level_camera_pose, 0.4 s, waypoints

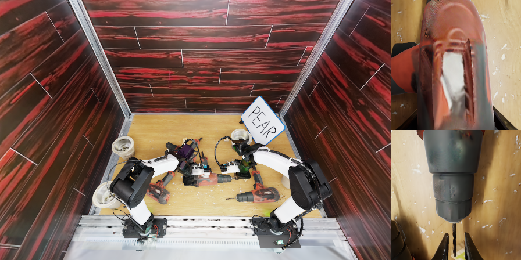R 214 848 365, -20 98 -8, -1 8 100, 19. L 1 862 357, 50 86 -7, -4 -6 -100, 69. Camera 897, -1 78 63, 100 1 0
R554712341480598492499508600019 L500715339550586493496494400069

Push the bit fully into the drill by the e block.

R556713341482598492499508600020 L500715339550586493496494400028
